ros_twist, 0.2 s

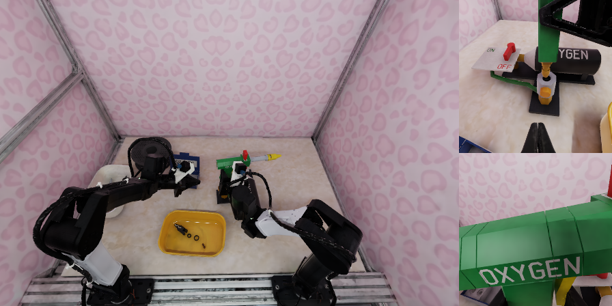R 362 -53 194, 97 23 -6, 21 -95 -23, 45. L 351 74 135, 22 -90 -37, -97 -22 -3, 2. Camera -105 -28 828, 66 -4 -75, -2 -100 3

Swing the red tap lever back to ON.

right_twist: {linear: {x: 0.001, y: -0.002, z: 0.003}, angular: {x: 0.01, y: -0.01, z: -0.02}}
right_gripper: {position: 0.000}
left_twist: {linear: {x: -0.002, y: -0.001, z: 0.000}, angular: {x: 0.01, y: -0.01, z: -0.02}}
left_gripper: {position: 0.001}
